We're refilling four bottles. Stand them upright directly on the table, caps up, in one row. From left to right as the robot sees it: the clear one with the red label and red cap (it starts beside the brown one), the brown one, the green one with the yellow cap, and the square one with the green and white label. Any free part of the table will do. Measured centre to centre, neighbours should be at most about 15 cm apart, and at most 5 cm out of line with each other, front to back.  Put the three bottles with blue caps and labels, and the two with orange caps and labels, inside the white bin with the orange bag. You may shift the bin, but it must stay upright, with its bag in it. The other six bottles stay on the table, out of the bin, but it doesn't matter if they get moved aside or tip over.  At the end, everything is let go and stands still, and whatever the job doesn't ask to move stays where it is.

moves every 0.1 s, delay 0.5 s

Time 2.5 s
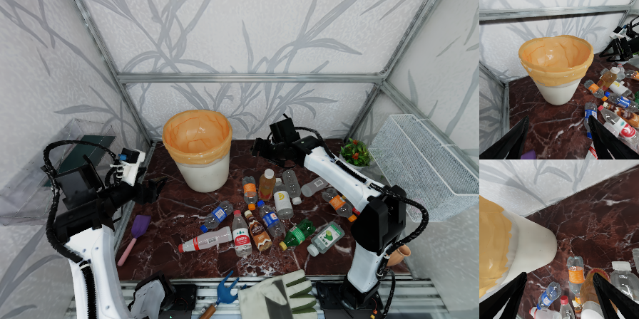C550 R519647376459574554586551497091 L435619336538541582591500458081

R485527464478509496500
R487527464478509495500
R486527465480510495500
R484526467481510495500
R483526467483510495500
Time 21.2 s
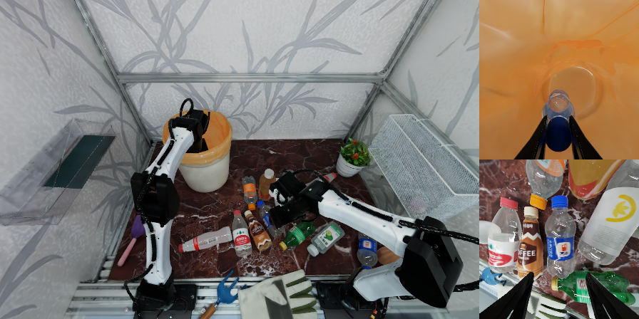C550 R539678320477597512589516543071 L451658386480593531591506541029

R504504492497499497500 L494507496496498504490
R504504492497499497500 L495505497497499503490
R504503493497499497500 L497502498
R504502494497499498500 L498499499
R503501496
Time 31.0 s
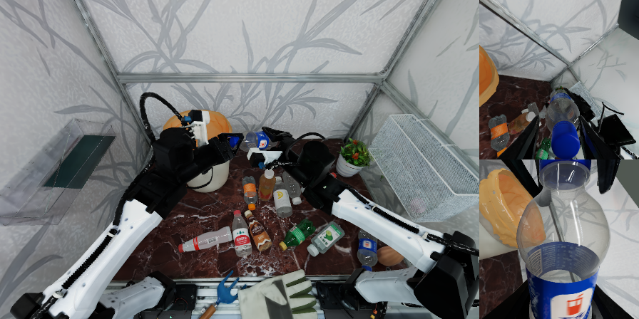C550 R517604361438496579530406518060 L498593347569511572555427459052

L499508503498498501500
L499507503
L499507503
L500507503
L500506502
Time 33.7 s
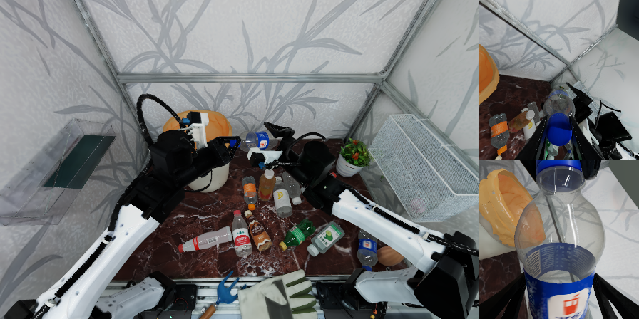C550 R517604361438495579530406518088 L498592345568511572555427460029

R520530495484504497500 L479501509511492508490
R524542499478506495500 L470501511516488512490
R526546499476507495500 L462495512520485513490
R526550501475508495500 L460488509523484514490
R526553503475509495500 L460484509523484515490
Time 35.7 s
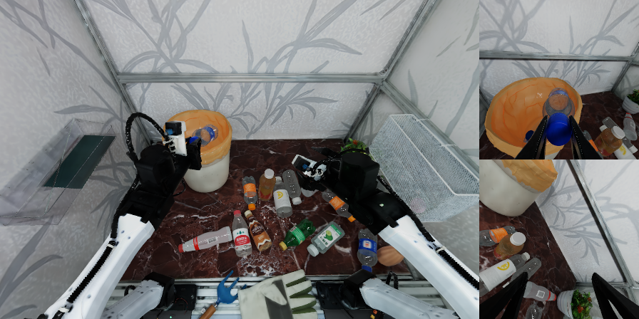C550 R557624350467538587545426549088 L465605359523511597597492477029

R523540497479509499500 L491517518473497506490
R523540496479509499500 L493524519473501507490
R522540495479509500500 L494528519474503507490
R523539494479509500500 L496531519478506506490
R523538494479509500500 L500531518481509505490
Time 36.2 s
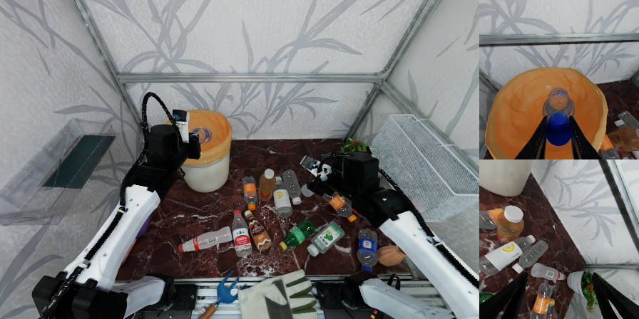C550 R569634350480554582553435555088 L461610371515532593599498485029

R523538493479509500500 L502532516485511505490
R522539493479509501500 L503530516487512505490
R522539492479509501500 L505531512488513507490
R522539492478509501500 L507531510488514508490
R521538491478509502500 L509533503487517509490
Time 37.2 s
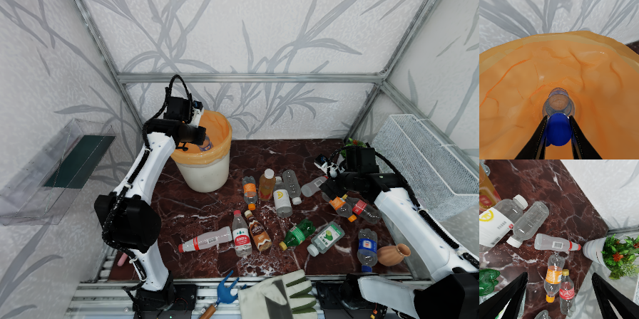C550 R590654351500580560570457557088 L462631392517572568596505471029

R512531488482506503500 L508527482486517502490
R509530487482505503500 L505524482486516501490
R507528487483505503500 L503521481487514500490
R507530488483505503500 L502521483488514499490
R505526486485504503500 L500517485490510499490
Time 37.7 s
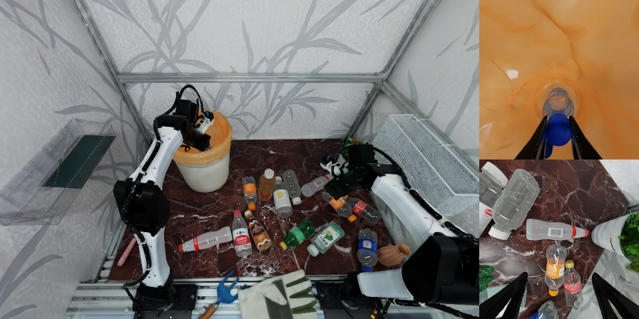C550 R599664351505590544579469553088 L465644391522584549586507449029

R502524486486502502500 L499515486491509498490
R500522487488501502500 L499511488492508498490
R500522488489501502500 L499510489492507497490
R500523488489501502500 L499510489492506497490
R500523488489501502500 L499511488492506497490
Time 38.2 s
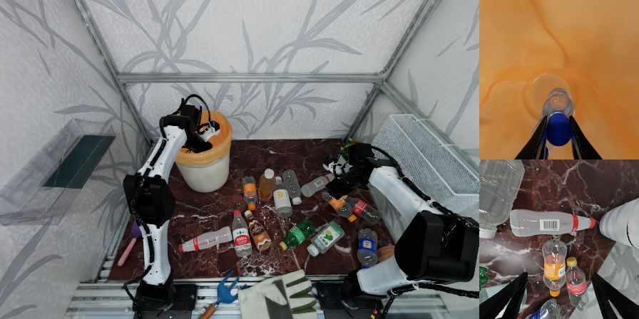C550 R604671352507594532584477550088 L467654387527591532576501435029

R500523489490500502500 L499511488492506498490
R500523489490500502500 L499510489492506498490
R500521489491500501500 L499508490493505498490
R499519489491500501500 L499505491494503497490
R498518488491499501500 L499503491495502497490
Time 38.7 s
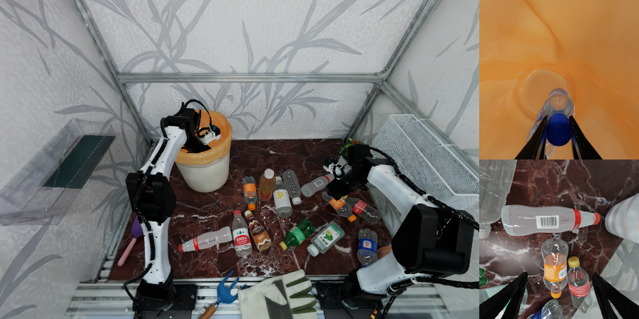C550 R605674351506596528585480548088 L467658385530592524570496429029

R498517487491499501500 L500503492495501498490
R498517487491499501500 L500503492495501498490
R498517487491499501500 L500503492495501498490
R499515487492499501500 L500502494496500498490
R499511488493499501500 L499502496497500499490
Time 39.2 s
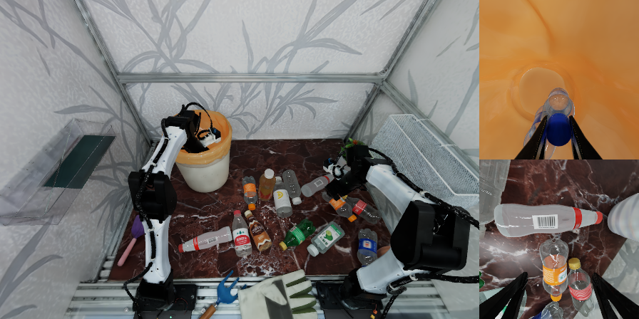C550 R605676352506596527586481547088 L467660384531593520566493426029

R499507490495499501500 L500501497
R499504493497499501500
R499503496
R499501498
hold
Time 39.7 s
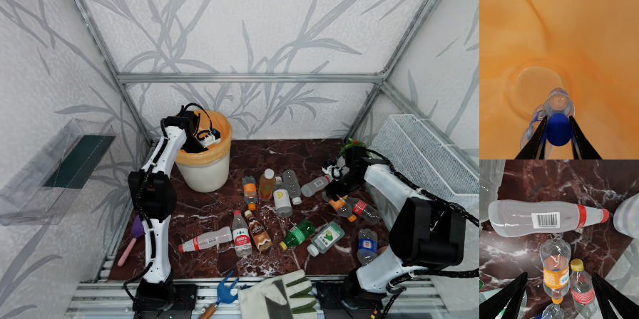C550 R605679351506597524586483548088 L467661383533593517566490425029

hold
hold
L500501500500500500516
L500501500500500500516
L500501500500500500515
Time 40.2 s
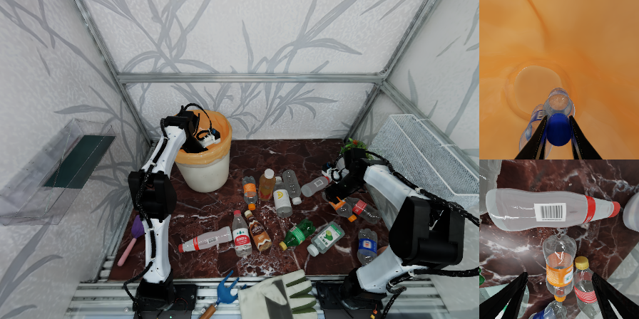C550 R605681349506598520586485549088 L467661382533593516566489425029

hold
hold
hold
hold
R501514504 L498496500
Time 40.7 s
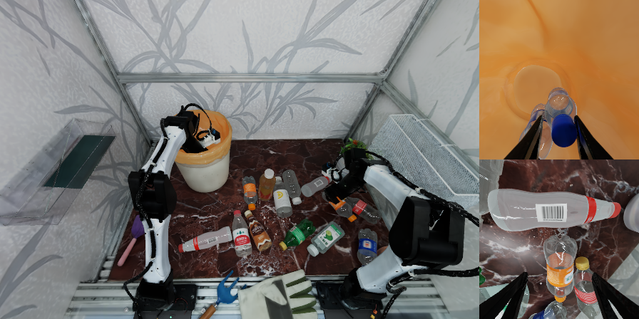C550 R605681349505598520586486549088 L467661382533593515566489425043

R503529507 L497492499
R504542510 L495487498
R504537512 L495486499
R503528515503500499500 L496483503502497498500
R503520517505500499500 L498482505503494497500
R502516514504500499500 L500480507503491496500
R502515510 L501478509504489495500
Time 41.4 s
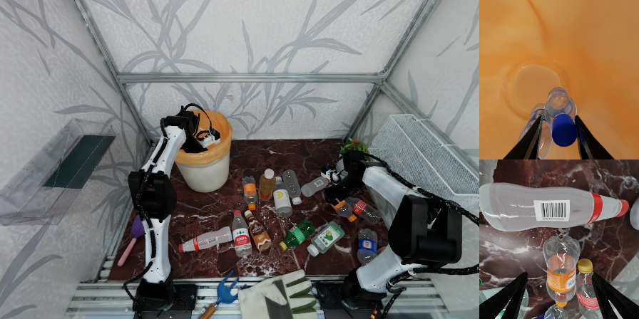C550 R605685348505598518586487549088 L467660382533593515566489425044

R501509507 L501474510505488493500
R501506505 L500473510506488492500
R501504504501500499460 L500469511507488492500
R501504503501500499460 L500463512509488491500
R499486500501502501460 L502455510511488490500
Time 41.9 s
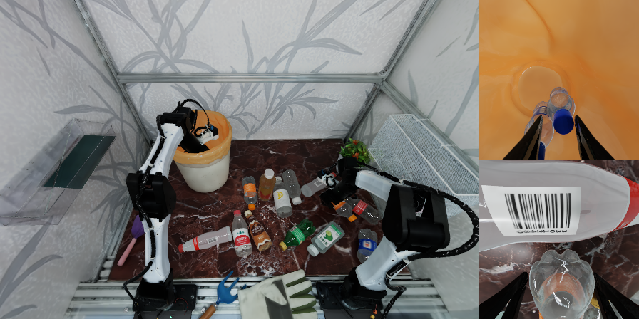C550 R606696351505598518586487549088 L466655383534592519569489428044

R498468497502504502460 L503448509512487489500
R494454494503509505460 L504442505513487489500
R491442494507514508460 L505442502513488489500
R485440497508518511490 L506446498512489490500
R479446495507520514490 L506451496512490491500
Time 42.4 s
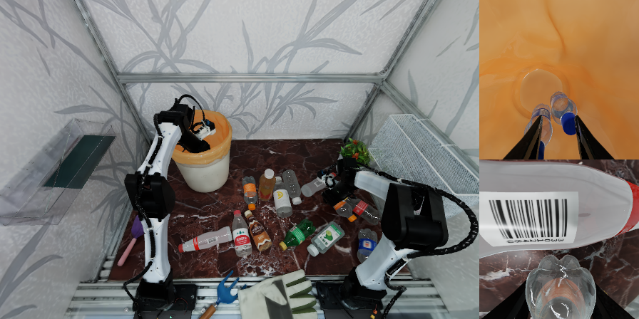C550 R606697352505598519586486549060 L466653385537590523576485437044

R472453497505520516490 L507455493511491491500
R466457499505519517490 L509455491512491492500
R471466502504514513490 L508459494511494494500
R469465504504514513490 L508458493512494494500
R468463505504515514490 L510459492513494493500
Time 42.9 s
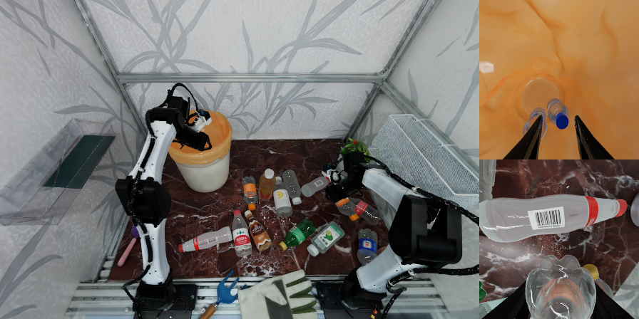C550 R604685350501597523591489541060 L467641387542583535582481446044

R473466505505513512490 L509465491511495494500
R470462506506513513490 L510460491513495494500
R468460506505515514490 L510456491514495493500
R471464506505512512490 L509462492512496494500
R468462507505513513490 L509460490513496494500
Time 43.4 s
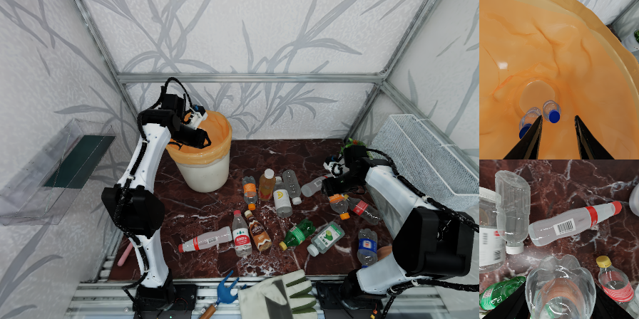C550 R593673349490596527598505521060 L467633383544578545586477455044

R467462507505514514490 L509460489515495493500
R471464507505513512490 L508465488513496494500
R468462508505513514490 L508460488515495493500
R467460508505514515490 L508457489517495492500
R470462508505513513490 L507463490515495493500
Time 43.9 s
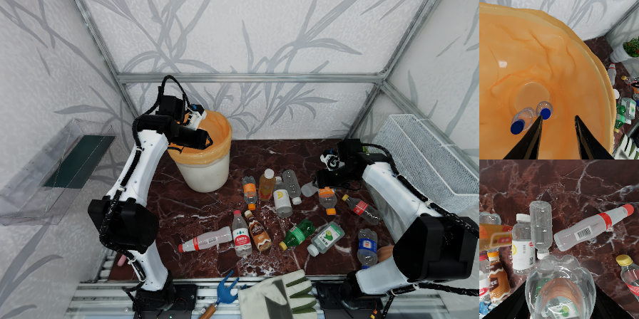C550 R582665351481593531598518508060 L470627379546573551587475458044

R467461508505513514490 L507460489516495492500
R466459509505514515490 L508459489517495491500
R470461509505513514490 L506463490515495492500
R468459511506513515490 L506460489517495492536
R466459512506514516490 L506458488518495491536
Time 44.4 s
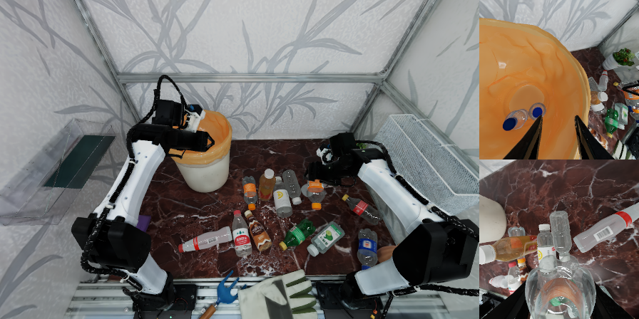C550 R570657353473589535595531495060 L473622373549565558587471460044

R469462512506512514490 L505463489517496492520
R467460514506513515490 L505459488518496490500
R466459516506514516490 L505458487520496489500
R470464515506513514490 L504462488518496490500
R468465516505513515490 L505458487519496488500
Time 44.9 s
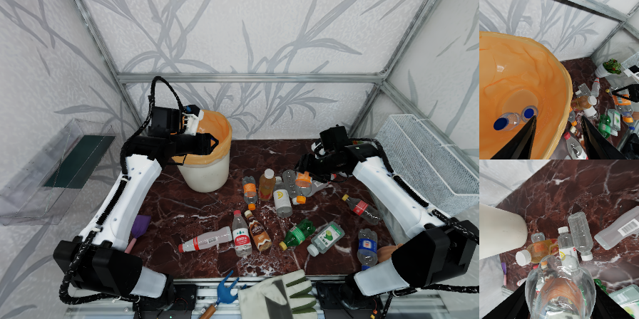C550 R558649355466585539588544482060 L475616368552555566586468460070

R467466517504515516490 L505455487521496487500
R471468517505513514490 L504460488519497488500
R469465518506514515490 L504458486520497487500
R468463519506515516490 L504456486521497486500
R472466518506513514490 L503460487519498488500
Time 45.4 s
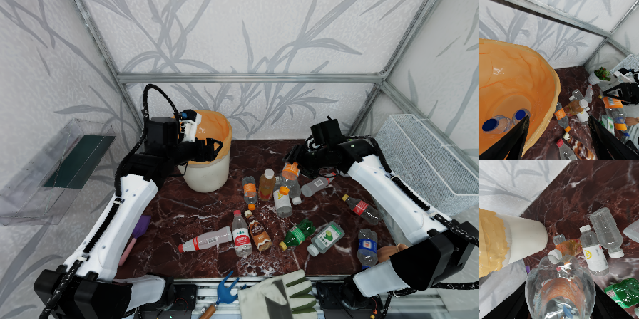C550 R545638357458578545578557473060 L478612362555542572583463458080

R469463518506513516490 L502458486520498487500
R468461518505515517490 L502457486521498486500
R473465517506513515490 L502462486519498488500
R470463516506513517490 L501461486520498487500
R470462516506515518490 L500460485522498486500
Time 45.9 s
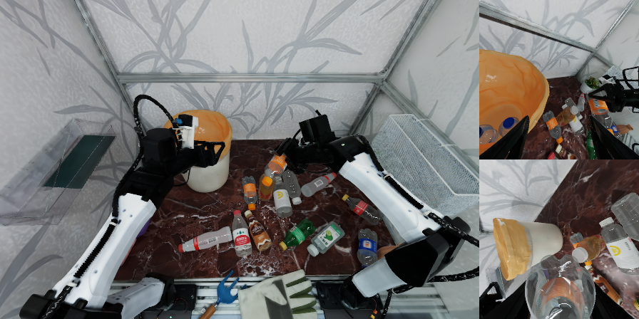C550 R534632359453573550566566464060 L480608357558528576579459454080

R475464516506513515490 L498464487519498488500
R471461516507513517490 L499464487520498487500
R472460517507514519490 L498464487521498486500
R476464515507512516490 L498468487519498488500
R476465514506511517490 L497469488518497488500
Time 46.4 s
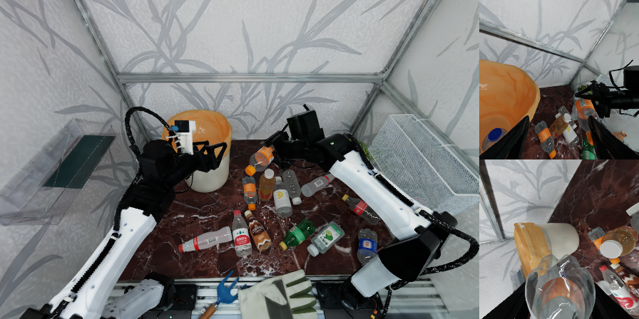C550 R522624362449565557549576457060 L482604353561509578573456448080

R479465513506511516490 L496467489519497489500
R479464513506511516490 L496472489518497489500
R482467511506509514490 L495473490516497490500
R489472509506507511490 L499474494514497491500
R495476508506506508490 L501475497512497492500
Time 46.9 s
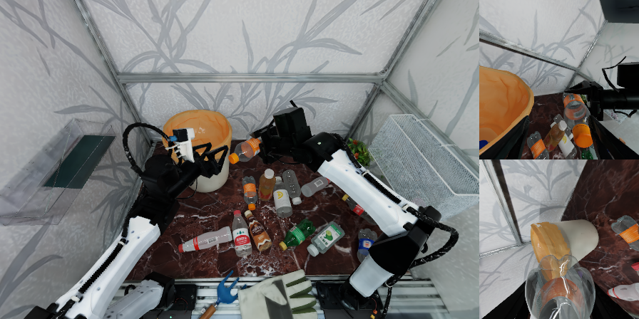C550 R511617365447556563532582453060 L484604351562494578568455442080

R497478508506505507490 L503480499510497493500
R497479507506504506490 L502484500509497494500
R496479506506503506490 L501485500508497495500
R496480506506503505490 L501485501508497495500
R497482505506502504490 L501485500507497495500
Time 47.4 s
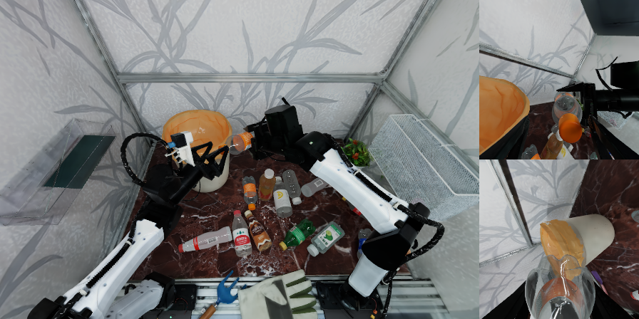C550 R505613367446551567519585451060 L485602350561481577565457438080

R497487503504501503490 L499484498507497495500
R499494501 L496483496507497496500
R500498500 L495482495507497496500
L495484495506497496500
L495485496506497496500
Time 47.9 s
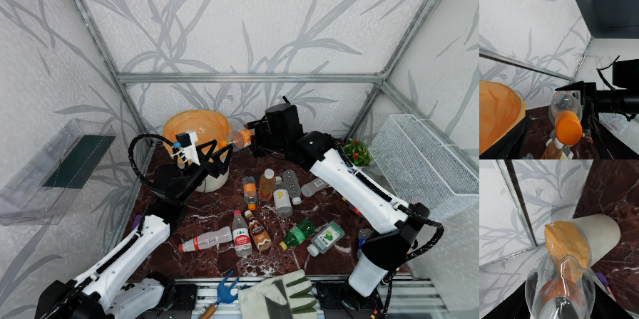C550 R505610368446547570514587453060 L488602352561478576564457436080

L496487496505497497500
L497490496504498498500
L498493497
L498495497
L499497497
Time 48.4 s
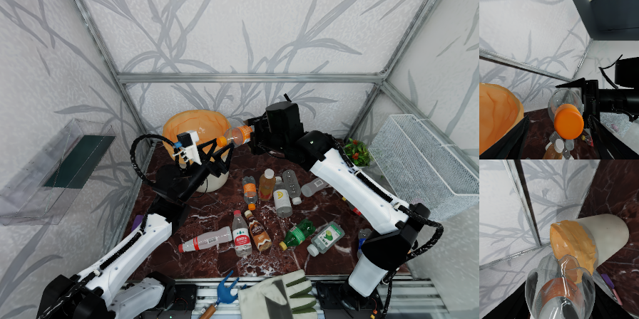C550 R504607369446543572512589456060 L488601352559475576564458436080

L500499498
hold
hold
L501502501
hold
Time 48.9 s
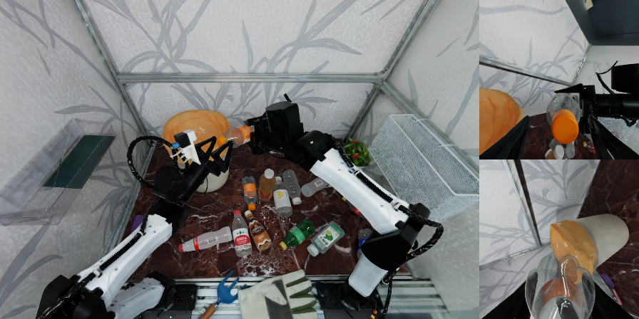C550 R504607369446543572512589456060 L487598351557470577565459436080

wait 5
L501501500499501500460
L501501500499501500460
L500501501499500500460
L500501501499500500460
L498502502499499500468
L499502502499500500472
